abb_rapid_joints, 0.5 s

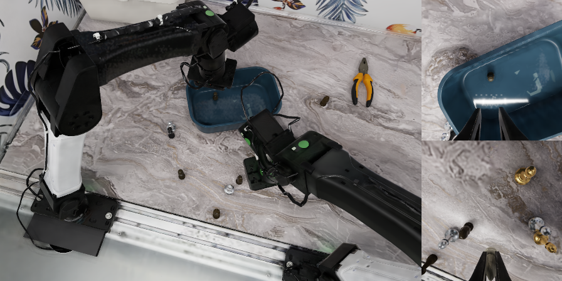R joints 52 77 48 -47 5 22, 175 -109 78, 20 13 -97, 48 -88 -1, 10. L joints -39 118 102 -63 -9 -39, 364 53 106, 22 2 -97, 2 -100 -1, 23. Camera -49 -50 722, 39 11 -92, 25 -97 -1
T_ROB_R: MoveAbsJ [51.9,76.9,47.7,-46.8,5.2,22.3], vmax, fine, tool0;
T_ROB_R: g_MoveTo 9.7;
T_ROB_L: MoveAbsJ [-39.0,118.5,101.8,-63.0,-9.1,-38.6], vmax, fine, tool0;
T_ROB_L: g_MoveTo 23.1;

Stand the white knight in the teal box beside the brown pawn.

T_ROB_R: MoveAbsJ [41.7,83.7,62.8,-55.7,2.9,10.7], vmax, fine, tool0;
T_ROB_R: g_MoveTo 0.0;
T_ROB_L: MoveAbsJ [-47.5,100.2,81.2,-60.1,-8.2,-35.1], vmax, fine, tool0;
T_ROB_L: g_MoveTo 23.4;
